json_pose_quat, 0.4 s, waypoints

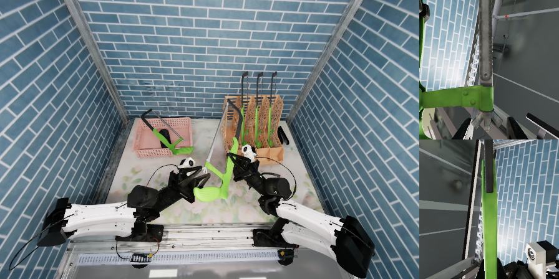R 185 -54 381, 37 75 54, 10 55 -83, 8. L 90 38 427, 29 -73 62, 19 67 71, 35. Camera -148 34 882, 63 -2 -78, 3 -100 5
{"right": {"position": [0.185, -0.054, 0.381], "rotation": [0.868, -0.457, 0.142, -0.135], "gripper": 0.008}, "left": {"position": [0.090, 0.038, 0.427], "rotation": [0.898, 0.403, 0.172, -0.029], "gripper": 0.035}}

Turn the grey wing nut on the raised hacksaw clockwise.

{"right": {"position": [0.185, -0.055, 0.382], "rotation": [0.868, -0.455, 0.142, -0.136], "gripper": 0.000}, "left": {"position": [0.090, 0.036, 0.426], "rotation": [0.897, 0.406, 0.170, -0.031], "gripper": 0.000}}
